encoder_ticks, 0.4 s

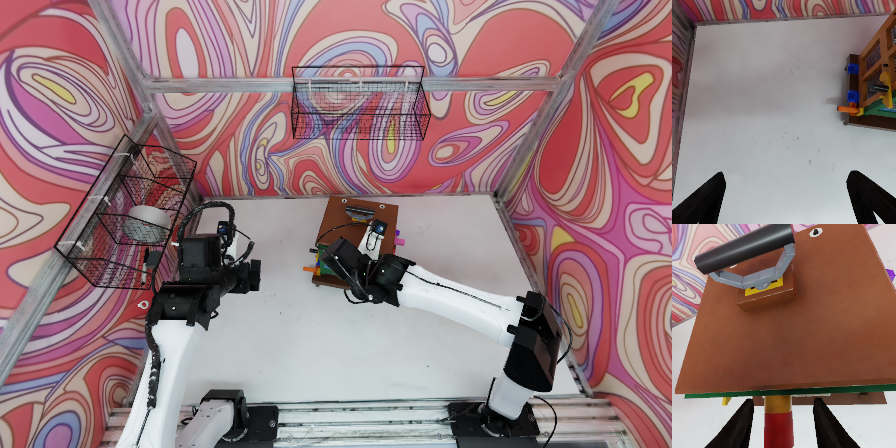R joints 58 102 87 -40 41 67, 333 7 224, 79 1 -61, -24 -91 -33, 43. L joints -3 56 61 -51 1 2, 280 288 257, 69 -4 -72, -6 -100 0, 86. Camera -119 63 905, 63 -1 -77, -2 -100 -1
2704,3206,3041,1590,2516,2813,43,2018,2684,2741,1470,2056,2069,86

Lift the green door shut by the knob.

2711,3034,2967,1488,2379,2714,43,2018,2684,2741,1470,2056,2069,87
